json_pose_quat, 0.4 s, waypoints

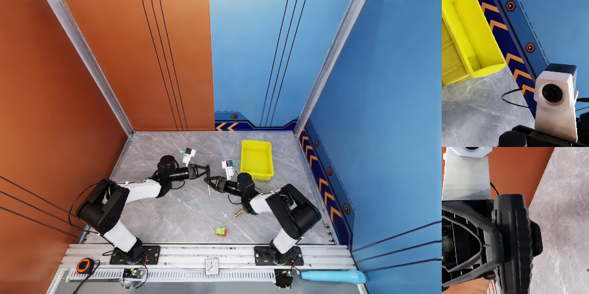R 278 -4 160, 36 93 -8, 44 -24 -87, 47. L 322 6 181, 27 -95 -14, -43 -25 87, 19. Camera -132 -68 881, 65 1 -76, 1 -100 -1
{"right": {"position": [0.278, -0.004, 0.160], "rotation": [0.612, -0.733, -0.055, -0.291], "gripper": 0.047}, "left": {"position": [0.322, 0.006, 0.181], "rotation": [0.606, 0.750, -0.085, 0.251], "gripper": 0.019}}

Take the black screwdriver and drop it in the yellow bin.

{"right": {"position": [0.284, -0.003, 0.162], "rotation": [0.611, -0.733, -0.051, -0.296], "gripper": 0.000}, "left": {"rotation": [0.605, 0.750, -0.085, 0.252], "gripper": 0.000}}
